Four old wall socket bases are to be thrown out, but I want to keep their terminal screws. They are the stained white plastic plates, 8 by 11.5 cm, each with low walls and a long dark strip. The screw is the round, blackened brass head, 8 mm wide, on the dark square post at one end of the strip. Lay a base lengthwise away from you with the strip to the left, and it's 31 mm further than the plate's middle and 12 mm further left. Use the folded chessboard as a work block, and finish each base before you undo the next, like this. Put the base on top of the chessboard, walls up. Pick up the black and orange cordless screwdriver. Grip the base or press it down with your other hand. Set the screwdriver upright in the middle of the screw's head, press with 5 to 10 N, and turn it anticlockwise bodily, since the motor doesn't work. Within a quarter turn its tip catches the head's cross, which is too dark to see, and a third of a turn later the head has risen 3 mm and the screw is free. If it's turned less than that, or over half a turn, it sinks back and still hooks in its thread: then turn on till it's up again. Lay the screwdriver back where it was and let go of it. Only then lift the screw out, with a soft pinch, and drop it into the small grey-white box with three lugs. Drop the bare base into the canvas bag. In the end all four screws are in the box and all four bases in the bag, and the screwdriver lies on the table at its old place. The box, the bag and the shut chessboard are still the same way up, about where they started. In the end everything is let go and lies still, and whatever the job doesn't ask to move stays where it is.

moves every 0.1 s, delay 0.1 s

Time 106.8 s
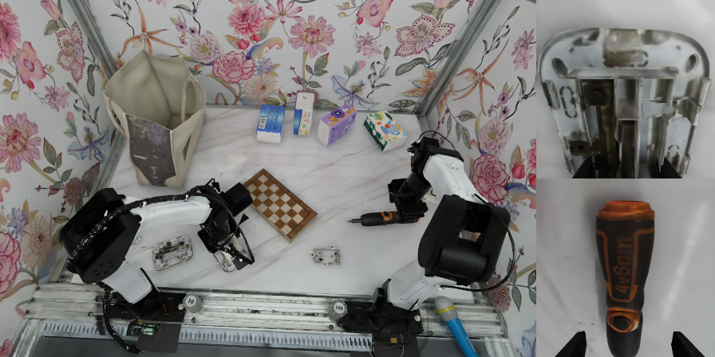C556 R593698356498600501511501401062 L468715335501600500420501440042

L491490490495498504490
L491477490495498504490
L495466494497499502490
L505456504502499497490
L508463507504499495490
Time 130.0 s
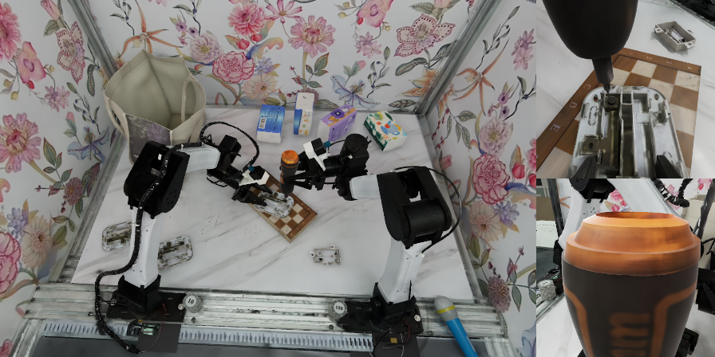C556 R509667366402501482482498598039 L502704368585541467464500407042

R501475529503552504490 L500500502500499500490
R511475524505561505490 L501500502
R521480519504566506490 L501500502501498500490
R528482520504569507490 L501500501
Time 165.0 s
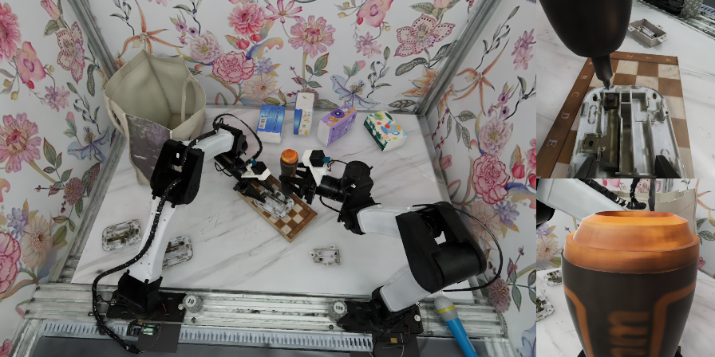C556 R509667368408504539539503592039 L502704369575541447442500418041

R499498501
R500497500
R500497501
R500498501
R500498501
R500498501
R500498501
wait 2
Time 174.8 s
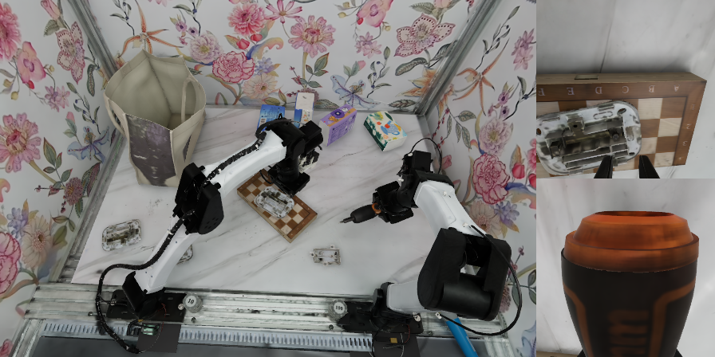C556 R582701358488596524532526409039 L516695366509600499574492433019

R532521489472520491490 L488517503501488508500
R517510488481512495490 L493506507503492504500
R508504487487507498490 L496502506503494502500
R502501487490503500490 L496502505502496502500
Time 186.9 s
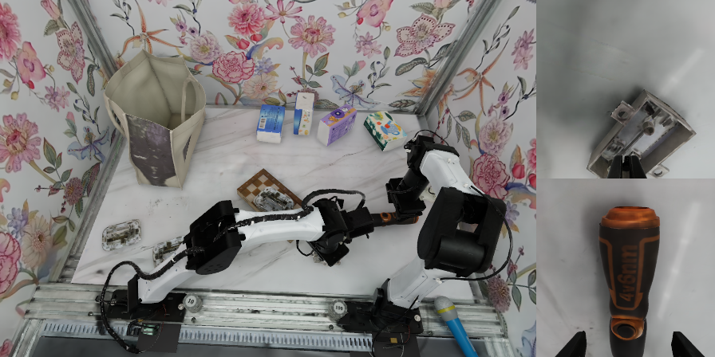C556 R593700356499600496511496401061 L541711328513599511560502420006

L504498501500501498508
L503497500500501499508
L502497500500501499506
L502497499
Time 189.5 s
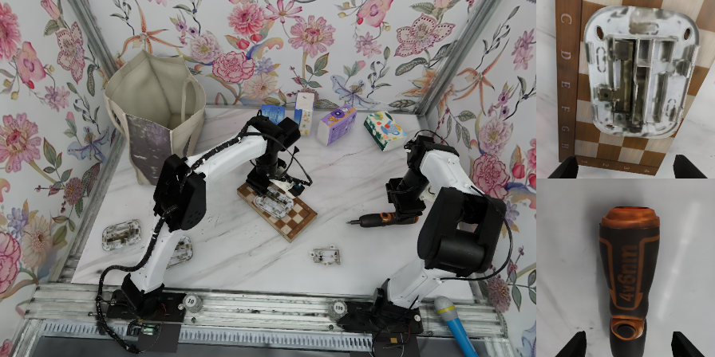C556 R593700356499600496511496401061 L499697374501600503445503416068

L502501491496502500500
L502501493
L502501496
hold
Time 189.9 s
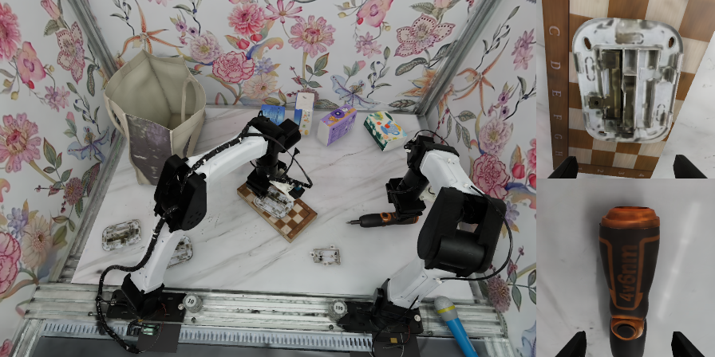C556 R593700356499600496511496401061 L499697371501600500444501417068

hold
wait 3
L503507501501500499500
L505515502502501498500
L504521500
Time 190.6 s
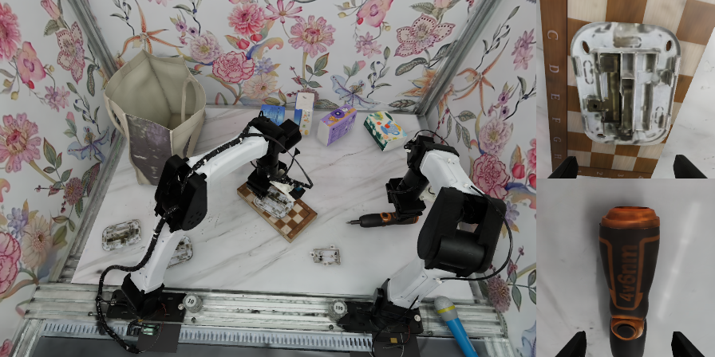C556 R593700356499600496511496401061 L500698371501600500443500417068

L502522499501501499500
L503514502
L505508504503500498500
L504508503502500498500
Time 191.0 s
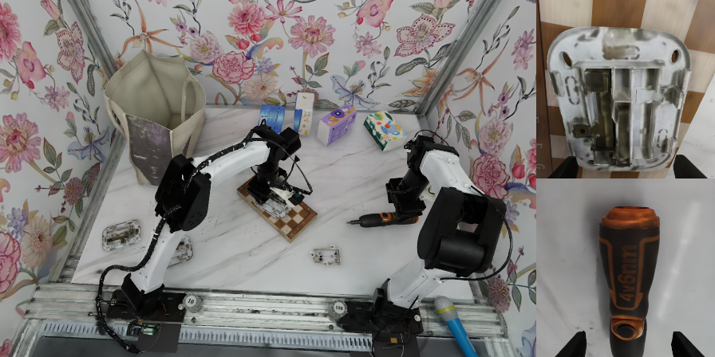C556 R593700356499600496511496401061 L500704370501600499443500418068

L502511501
L500513501
L500513501
L500513500
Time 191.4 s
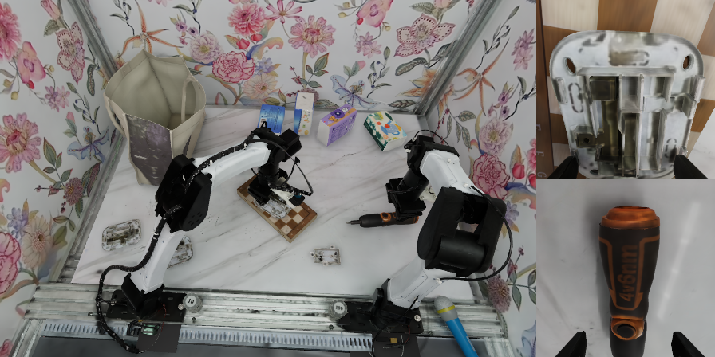C556 R593700356499600496511496401061 L501706371502600500443501418068

L500514500
L499513499
L499513500
L499513499500500501500
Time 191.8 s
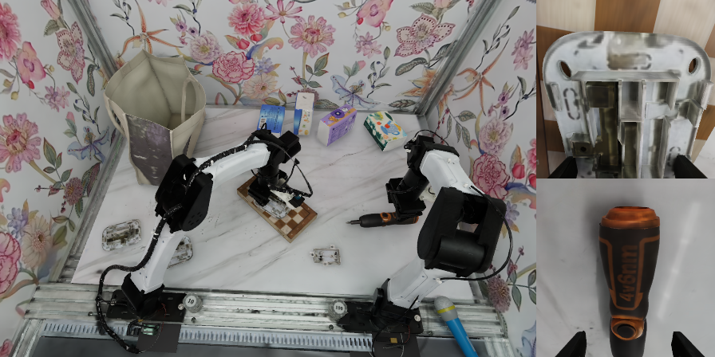C556 R593700356499600496511496401061 L500707371502600500443501418068

L499513499
L498513499499500501460
L499512499499500501460
L499512500500500501460
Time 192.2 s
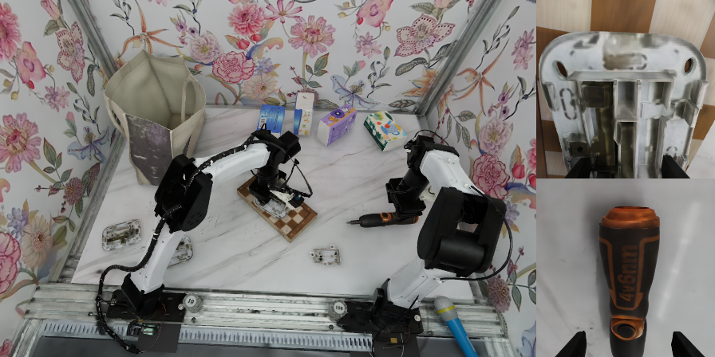C556 R593700356499600496511496401061 L501707370502600500443501418042

L498512500500500501460
L496511498499500502460
L494510495498500503460
L492502493497500504490
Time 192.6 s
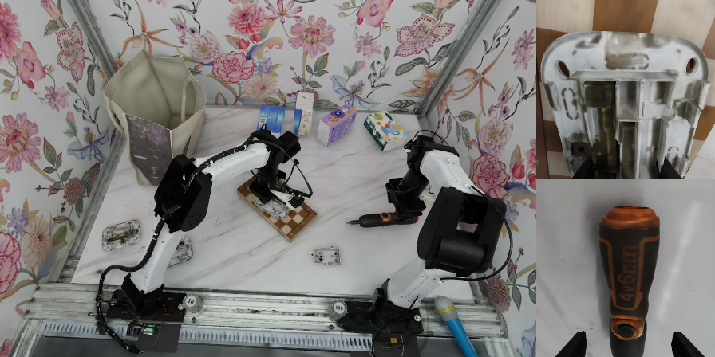C556 R593700356499600496511496401061 L500707370502600500443501418042

L491495492496500504490
L493482494497500504490
L494470495498500503490
L498464499500500501490
L500462502502500499490
L498472500
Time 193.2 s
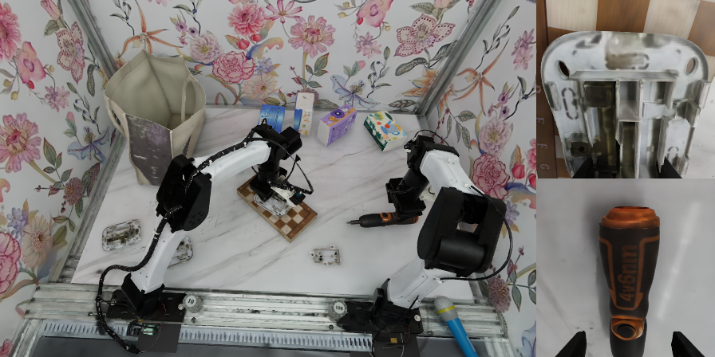C556 R593700356499600496511496401061 L501701371502600499443500418042

L496481498
L495488497
L496488498
L497488499
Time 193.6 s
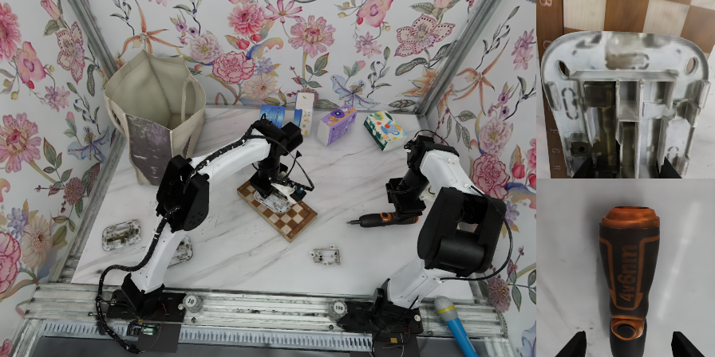C556 R593700356499600496511496401061 L501699370501600499443500418042

L498488500
L498489500
L499491500
L498494500
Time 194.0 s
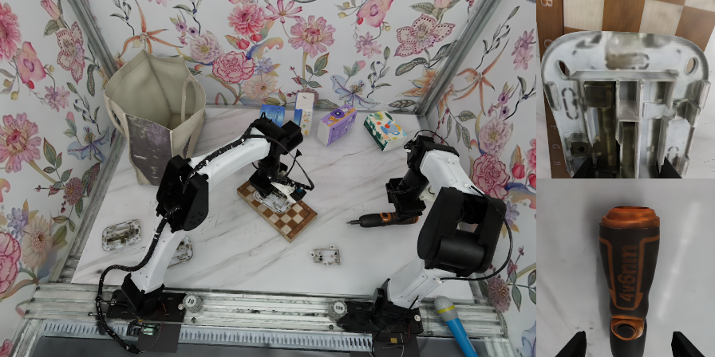C556 R593700356499600496511496401061 L500698370501600498443499418042

L499494501
L500494502
L500494501
L500495501
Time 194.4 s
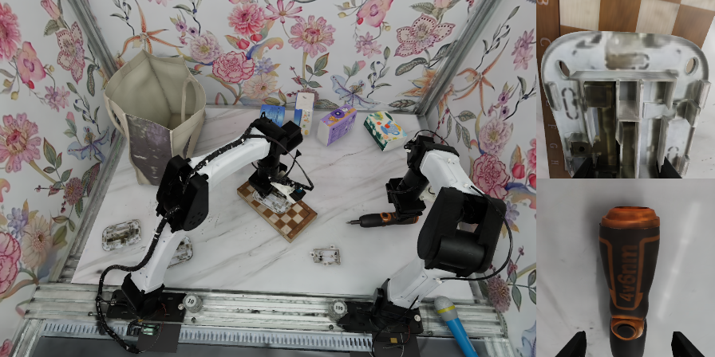C556 R593700356499600496511496401061 L500698370500600498443499418042

L500496501
L500496501
L500497500
hold
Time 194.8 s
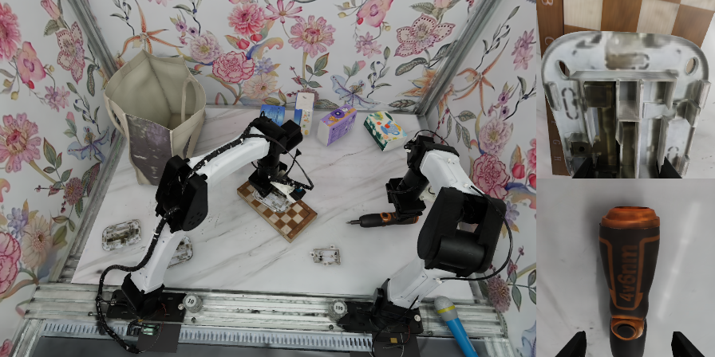C556 R593700356499600496511496401061 L500696370501600499442500418042

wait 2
L500502500
L500502500
L500502500
L500502500
L500502500
L500502500
L492492501501492501490
L484482501503485502490
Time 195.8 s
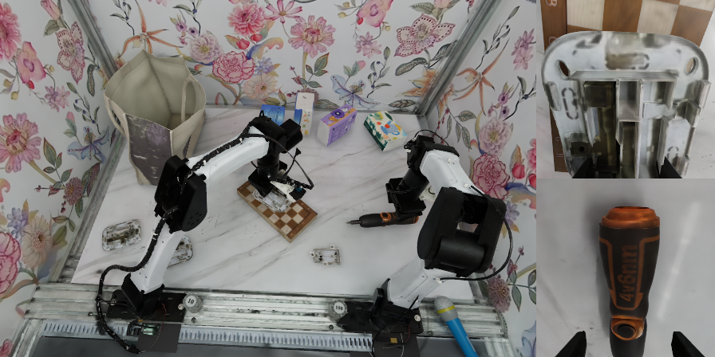C556 R593700356499600496511496401061 L500696370501600500443500418042

L474459504507477500490
L465440506510471498490
L458426512512465495490
L456422515513462493490
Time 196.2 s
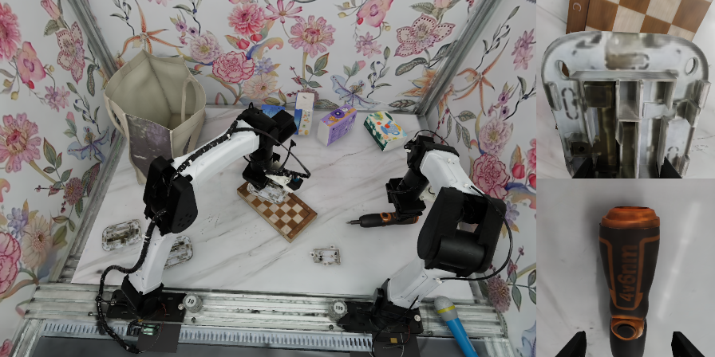C556 R593700356499600496511496401061 L493681373503600509462510408042

L456424519514459490490
L454429519514457488490
L451434522514455485490
L449435526515453482490
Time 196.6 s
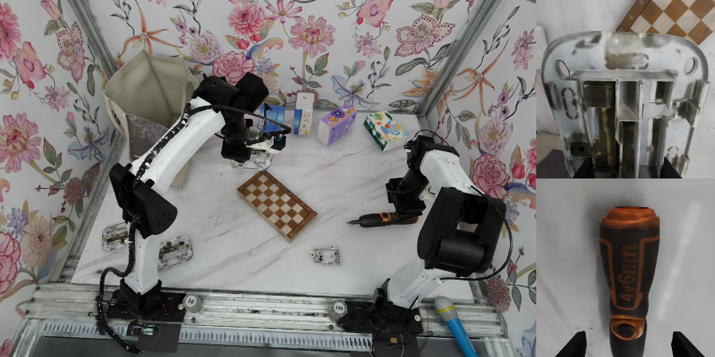C556 R593700356499600496511496401061 L481660379508596525497526403042

L447436532517452478490
L446437536519451475490
L443440540521451471490
L442440544524452469490
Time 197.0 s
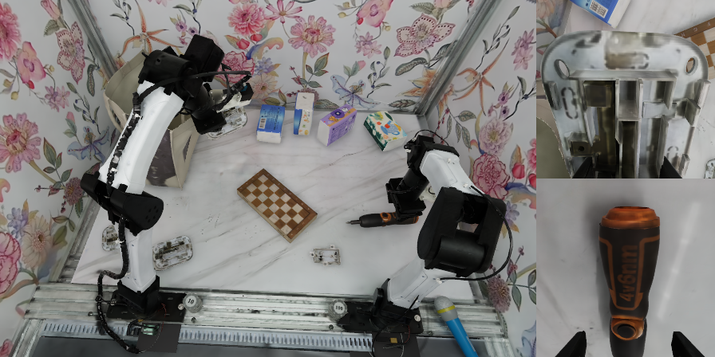C556 R593700356499600496511496401061 L461638392511587548553536423042

L440442548527454466490
L439439552531456465490
L437445552533460465490
L435450552533463465490
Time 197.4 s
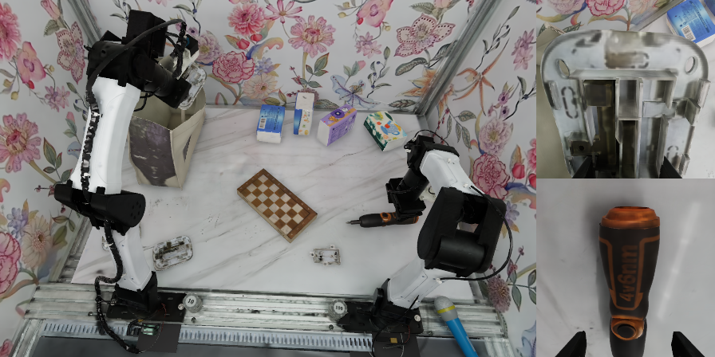C556 R593700356499600496511496401061 L439624404505571570590528466042

L435477549526468471490
L437495548520472475490
L457521543508481483490
L475535541500488488490
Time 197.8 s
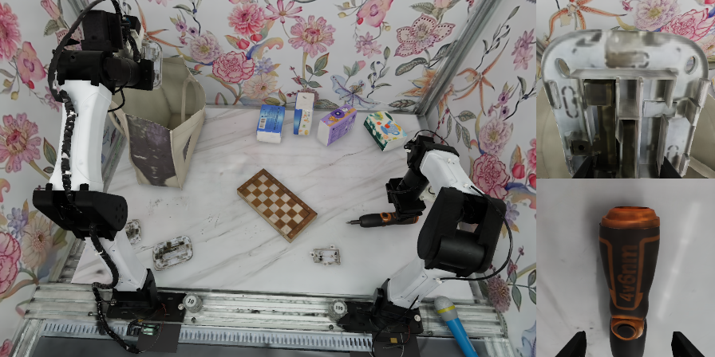C556 R593700356499600496511496401061 L417626415495563578600508501042

L491535538497495492490
L498537534495498494490
L500520525499499496490
L500502516503499498490
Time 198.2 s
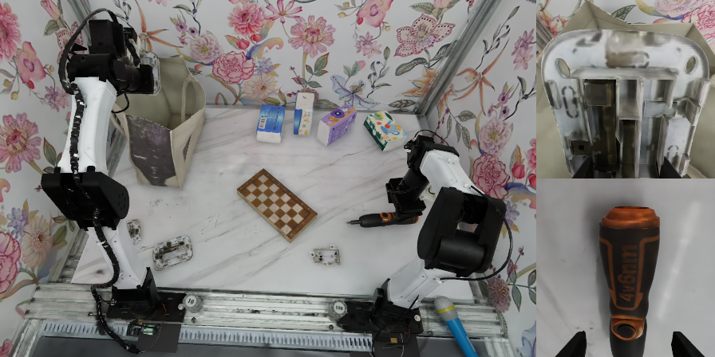C556 R593700356499600496511496401061 L415639422495570571600503504042

L500492512506499498527
L500491512506499499527
L500491512506499499525
L499491511506499499500
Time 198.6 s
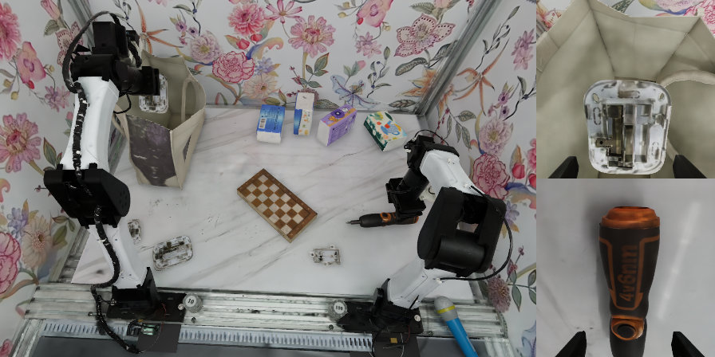C556 R593700356499600496511496401061 L415639422495570571600503504067

L499492510505499499500
L500495508503499499500
L500499506
L500505504
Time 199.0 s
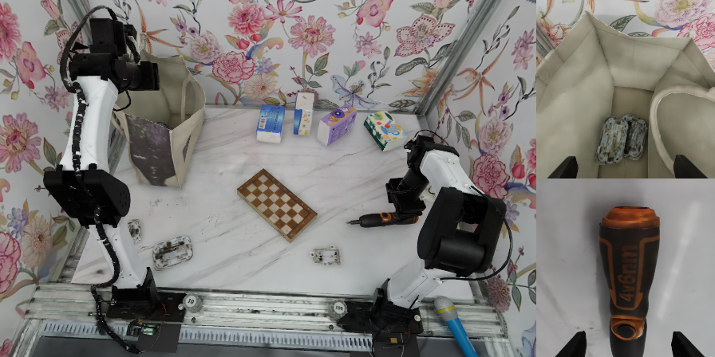C556 R593700356499600496511496401061 L415635424495565576600501505068

L499509502
L500508501
L500506500
L500503499
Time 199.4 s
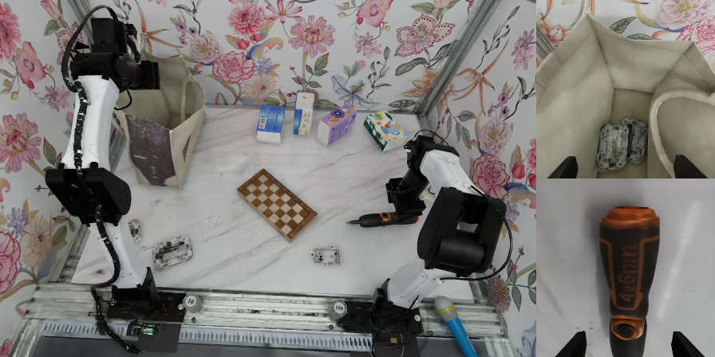C556 R593700356499600496511496401061 L415637425495566575600501505068

L500502498
L500502498
L500502498
L500502498
L500502498
L500502498
L500502498
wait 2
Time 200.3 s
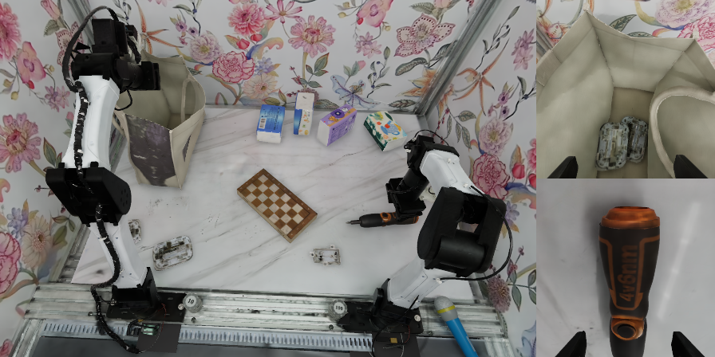C556 R593700356499600496511496401061 L415637425495567574600501505068

hold
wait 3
L509502483495512503500
L517506467490524506500
L522500443488534508500
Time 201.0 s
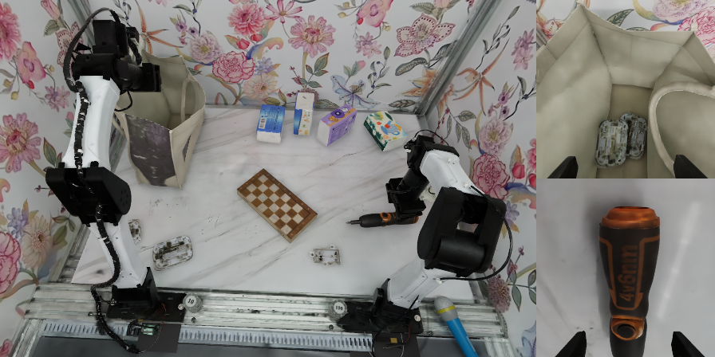C556 R593700356499600496511496401061 L416640423498570572600502501068

L521487425490539508500
L519480413494541507500
L520480409497542506500
L521493409497540506500
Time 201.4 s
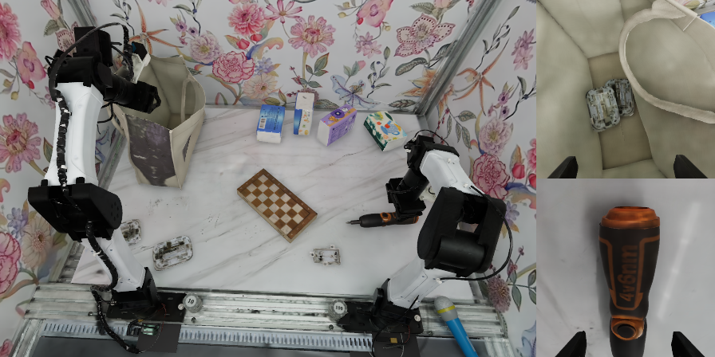C556 R593700356499600496511496401061 L421637399518577561592508462068

L521504412496537505500
L519518415495533505500
L516525419495528504500
L513536424493523505500
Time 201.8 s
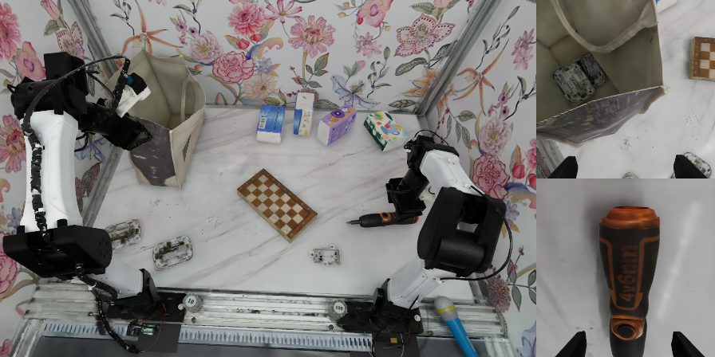C556 R593700356499600496511496401061 L424641371531582549576509436068

L510542429493519506500
L507552438491516508500
L503559444490513510500
L499566455488512514500
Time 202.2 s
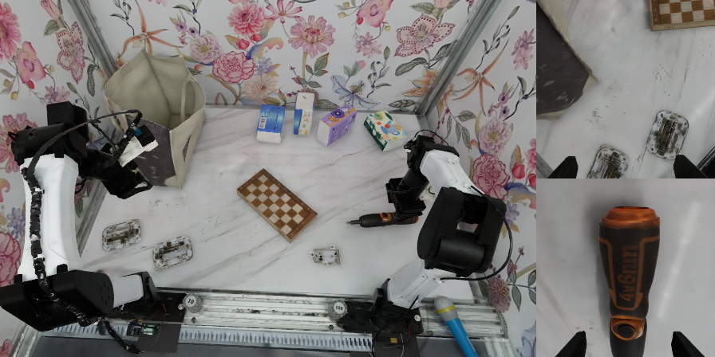C556 R593700356499600496511496401061 L426655351533587537566506425068

L495570463488511517500
L493573473488512520500
L492575479489513522500
L494573481489515522500
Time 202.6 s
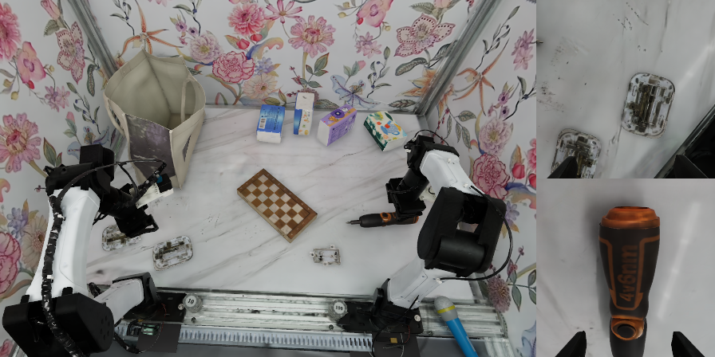C556 R593700356499600496511496401061 L427683335522596515553501415068

L496571481490516522500
L496554485492514518500
L496539488494511514500
L495519498498505509500
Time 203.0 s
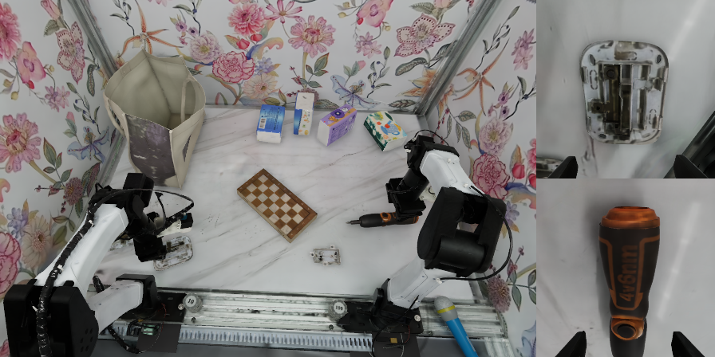C556 R593700356499600496511496401061 L427702327507600501537499407068

L496508501500501505500
L496502501500499503500
L497500499
L498500497
